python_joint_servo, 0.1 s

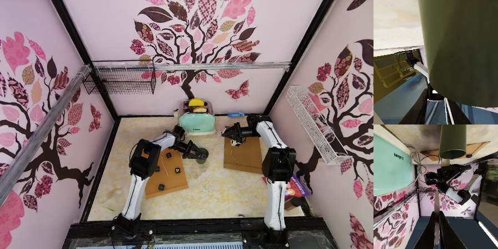R joints 2 138 126 -80 -79 88, 457 -123 211, -4 98 -20, -100 -4 1, 9. L joints -19 134 96 -45 82 -86, 364 1 121, -31 -94 -16, 92 -34 20, 30. Camera -85 39 907, 65 5 -76, 8 -100 0
right.servo_j([0.035, 2.404, 2.195, -1.405, -1.371, 1.540])
right.gripper.move(0.009)
left.servo_j([-0.331, 2.331, 1.672, -0.779, 1.431, -1.509])
left.gripper.move(0.030)

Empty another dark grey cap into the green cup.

right.gripper.move(0.000)
left.servo_j([-0.330, 2.345, 1.687, -0.783, 1.328, -1.506])
left.gripper.move(0.019)
